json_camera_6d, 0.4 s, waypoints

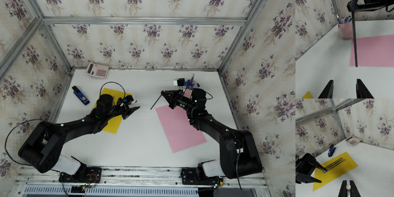R 83 -29 804, -81 -42 40, 57 -44 70, 4. L -63 34 837, 82 -23 52, 44 84 -32, 31. Camera 868, 1 -57 -82
{"right": {"position": [0.083, -0.029, 0.804], "rotation": [0.121, -0.793, -0.597, 0.570, -0.437, 0.696], "gripper": 0.004}, "left": {"position": [-0.063, 0.034, 0.837], "rotation": [0.368, -0.490, -0.790, 0.439, 0.841, -0.316], "gripper": 0.031}}

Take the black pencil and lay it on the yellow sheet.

{"right": {"position": [0.048, -0.025, 0.797], "rotation": [0.292, -0.766, -0.572, 0.595, -0.323, 0.736], "gripper": 0.000}, "left": {"position": [-0.055, 0.034, 0.835], "rotation": [0.358, -0.454, -0.816, 0.407, 0.862, -0.301], "gripper": 0.032}}
